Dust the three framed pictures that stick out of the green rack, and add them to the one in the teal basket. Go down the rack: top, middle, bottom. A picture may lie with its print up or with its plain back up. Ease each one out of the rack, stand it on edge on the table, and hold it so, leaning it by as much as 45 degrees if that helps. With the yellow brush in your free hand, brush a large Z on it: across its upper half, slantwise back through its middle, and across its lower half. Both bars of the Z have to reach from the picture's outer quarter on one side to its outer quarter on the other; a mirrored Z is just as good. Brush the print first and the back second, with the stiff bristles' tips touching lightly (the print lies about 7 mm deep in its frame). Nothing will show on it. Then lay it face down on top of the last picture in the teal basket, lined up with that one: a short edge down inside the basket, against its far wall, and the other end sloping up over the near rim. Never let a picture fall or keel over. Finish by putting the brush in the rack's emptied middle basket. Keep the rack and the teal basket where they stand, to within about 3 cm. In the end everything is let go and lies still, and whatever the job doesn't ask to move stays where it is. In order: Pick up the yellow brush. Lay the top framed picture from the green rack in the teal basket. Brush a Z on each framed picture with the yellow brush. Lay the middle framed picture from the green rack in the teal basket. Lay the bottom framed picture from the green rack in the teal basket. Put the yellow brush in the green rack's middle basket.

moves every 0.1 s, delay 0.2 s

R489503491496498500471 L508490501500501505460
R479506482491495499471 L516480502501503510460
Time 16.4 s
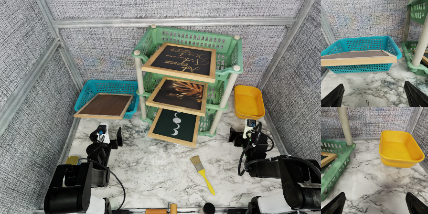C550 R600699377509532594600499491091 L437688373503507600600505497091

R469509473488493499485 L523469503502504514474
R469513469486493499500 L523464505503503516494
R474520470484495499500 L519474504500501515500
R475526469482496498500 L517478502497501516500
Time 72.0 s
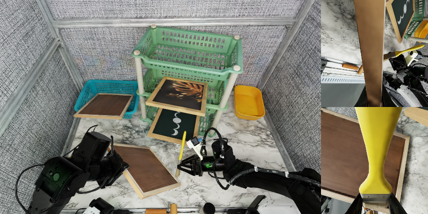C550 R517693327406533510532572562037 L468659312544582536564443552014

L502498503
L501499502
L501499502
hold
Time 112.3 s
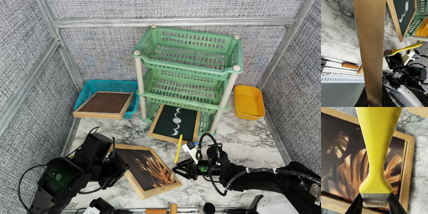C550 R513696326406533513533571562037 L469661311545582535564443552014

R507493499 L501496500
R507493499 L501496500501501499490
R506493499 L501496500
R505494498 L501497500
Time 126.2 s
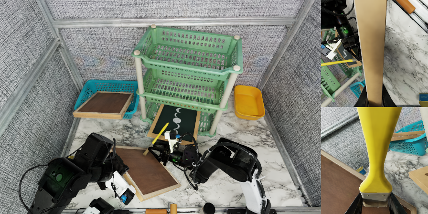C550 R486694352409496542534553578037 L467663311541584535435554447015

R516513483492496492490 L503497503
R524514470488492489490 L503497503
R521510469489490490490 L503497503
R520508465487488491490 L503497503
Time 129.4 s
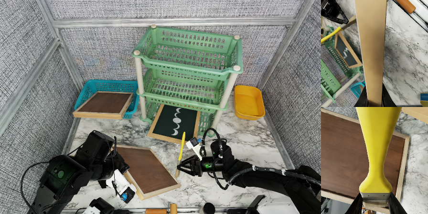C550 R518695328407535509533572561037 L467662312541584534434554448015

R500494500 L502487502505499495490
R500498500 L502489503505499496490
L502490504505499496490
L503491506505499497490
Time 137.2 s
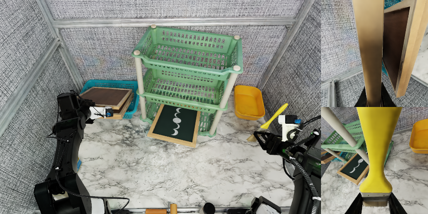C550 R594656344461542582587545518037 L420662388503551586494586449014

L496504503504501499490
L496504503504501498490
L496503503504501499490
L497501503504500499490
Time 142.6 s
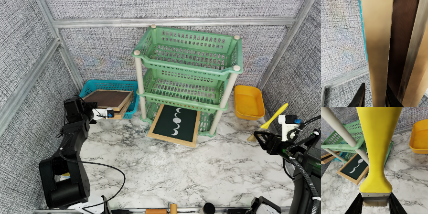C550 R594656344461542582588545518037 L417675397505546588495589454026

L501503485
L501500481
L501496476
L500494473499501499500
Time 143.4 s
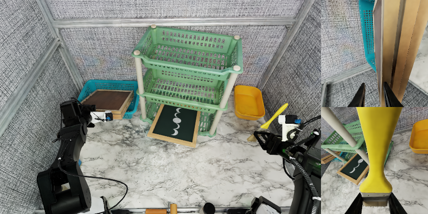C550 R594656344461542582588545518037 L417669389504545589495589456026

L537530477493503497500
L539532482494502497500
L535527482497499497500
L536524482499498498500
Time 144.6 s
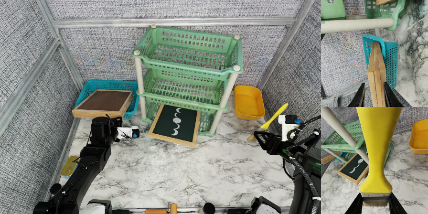C550 R594656344461542582588545518037 L451676375515540590491591461026

L521518489501497499500
L518517490502496499500
L520518489502496499500
L528524486501497499500
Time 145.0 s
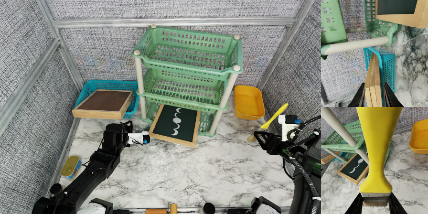C550 R594656344461542582588545518037 L463680372518537591491593464026

L520524489500497499500
L517523490500495499500
L519522489501495499500
L527524486502497499500
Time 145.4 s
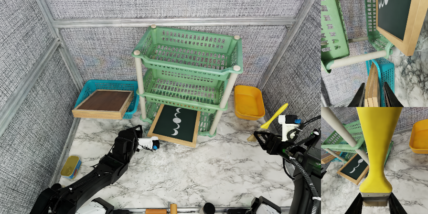C550 R594656344461542582588545518037 L474684368521534592491594467026

L518522488501497500500
L515521490501495499500
L518519489502495499500
L526523486502497499500
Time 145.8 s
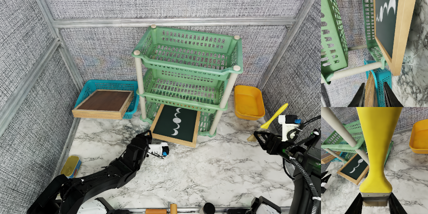C550 R594656344461542582588545518037 L485688365524532592491595470026

L517521488502497500500
L514519490502496499500
L514517491503495498500
L517519490502496499500
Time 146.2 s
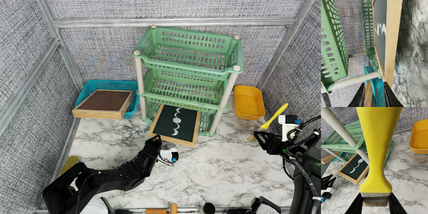C550 R594656344461542582588545518037 L497693360527529592491596473026

L515516491502497499500
L509509495503496498500
L507505498503495497500
L506506498502496498500
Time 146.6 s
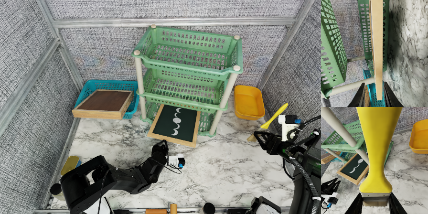C550 R594656344461542582588545518037 L504698357528527592491596475026

L504507498502496499500
L502508498501497500500
L501509498501497500500
L502509498
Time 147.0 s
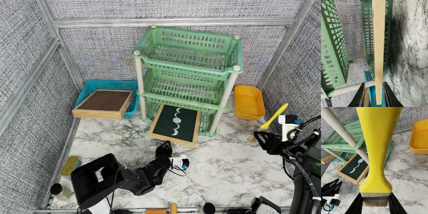C550 R594656344461542582588545518037 L507698356528524593493597477026

L502509498
L500509498
L497508499499497501500
L494509499499497502500
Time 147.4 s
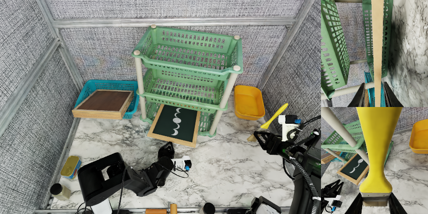C550 R594656344461542582588545518037 L510699356528522593494597478026

L494509499499497502500
L494510499499497502500
L494510499499498503500
L494509499499498502500
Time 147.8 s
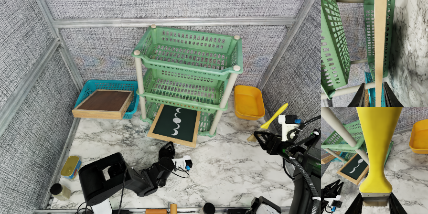C550 R594656344461542582588545518037 L510699356528522594495598479026

L495506499
L496505499
L497505499
L498504499
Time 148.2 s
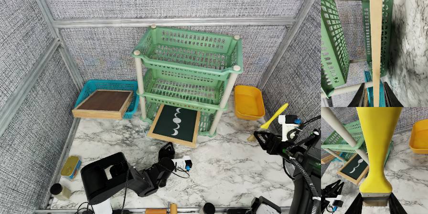C550 R594656344461542582588545518037 L509700356526522594494597478026

L499502499
hold
hold
hold
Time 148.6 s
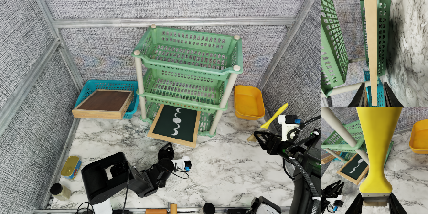C550 R594656344461542582588545518037 L508701356526523594494597478026

L502502509500500500519
L504504517499500500519
L506503516500501500510
L508498520
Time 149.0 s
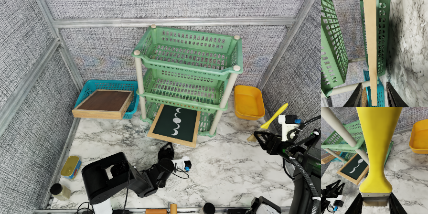C550 R594656344461542582588545518037 L508703356525524594493597477045

L510496519
L510497520
L509496516
L508496514
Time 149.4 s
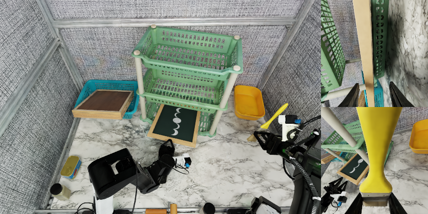C550 R594656344461542582588545518037 L509704361524524594493597477045

L508496513
L508496514
L507497513
L507496512
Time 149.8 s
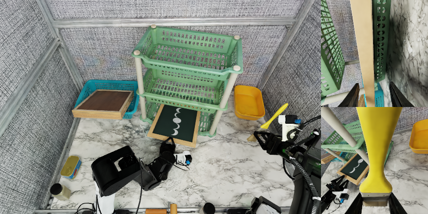C550 R594656344461542582588545518037 L510705364524524594493597477045

L506496512
L506495510
L505495508
L504495506
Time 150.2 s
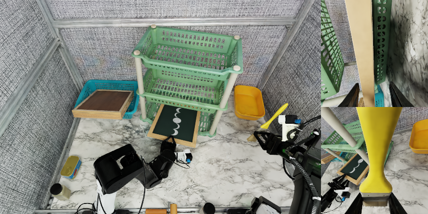C550 R594656344461542582588545518037 L511705366525524594493597477045

L504495506
L504495506
L503496505
L502498503
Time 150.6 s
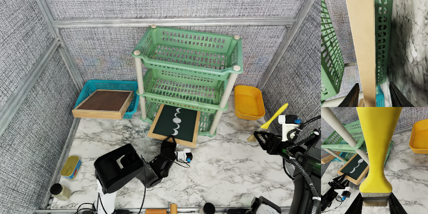C550 R594656344461542582588545518037 L511704367525523594494597477045

hold
hold
hold
hold
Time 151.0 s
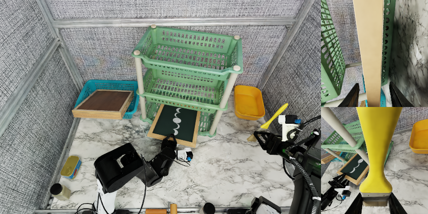C550 R594656344461542582588545518037 L512704368526523594493597478045

L500500500499500500460
L500500500499500500460
L500500500499500500477
L500500500500500500487
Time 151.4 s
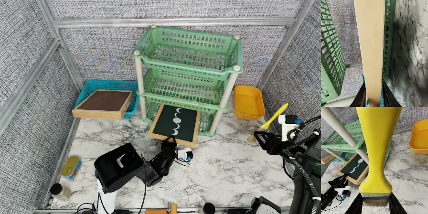C550 R594656344461542582588545518037 L512704368526523594493597478014

L500500500500500500487
L500500500500500500487
L499498497502500499490
L498495494504500499490
L497493492505500498490
L497491489507500497490
L497491492507499497490
L498490493506499497490
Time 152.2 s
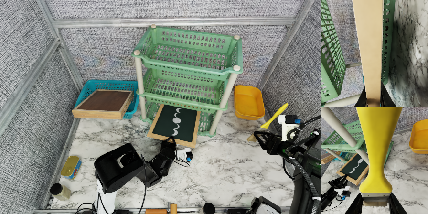C550 R594656344461542582588545518037 L511704367527522594493597479014

L499490495505499497490
L499490496505499497490
L499490496505499497490
L499490496505499497490
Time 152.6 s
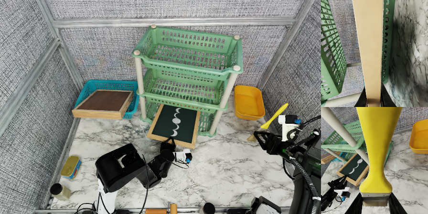C550 R594656344461542582588545518037 L511704366527521594493598480014

L500490497504499497490
L501490499504499497490
L501490501503499497490
L501491501503499497490
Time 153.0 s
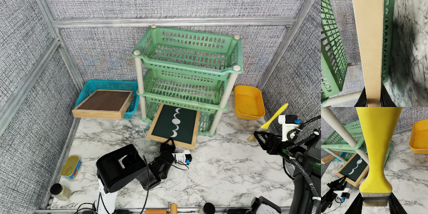C550 R594656344461542582588545518037 L511704365526520594493598481014

L501491502502500497490
L501492502502500497490
L501492502502500497490
L501493502502500497490
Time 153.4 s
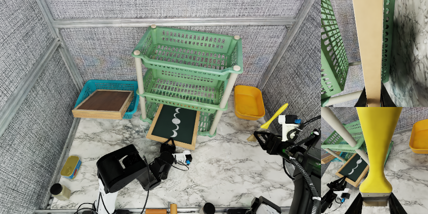C550 R594656344461542582588545518037 L511704365526519595493598482014

L500494501
L500496501
hold
hold
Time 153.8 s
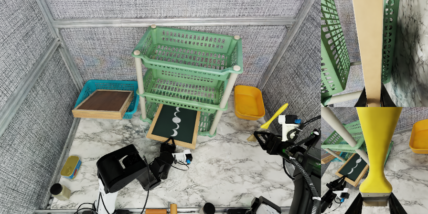C550 R594656344461542582588545518037 L511702365527517595495599484014

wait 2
L500497498497502502490
L499494496494503504490
L498486493493504504490
L496480491492505502490
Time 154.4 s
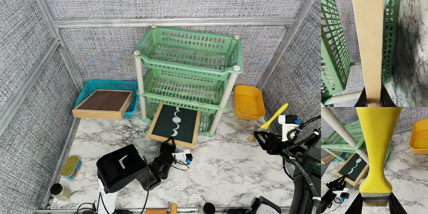C550 R594656344461542582588545518037 L511702365527518595493598483014

L493480489491505502490
L490484487490505503490
L486488484488505505490
L484491481486505506490
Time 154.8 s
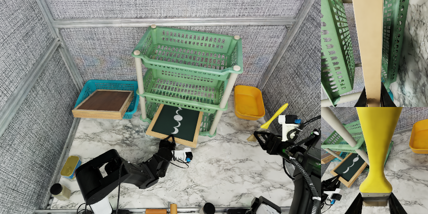C550 R594656344461542582588545518037 L510690362532520593495598481014

L481491477485506507490
L479491474484507507490
L477490472484507507490
L476489470484508507490
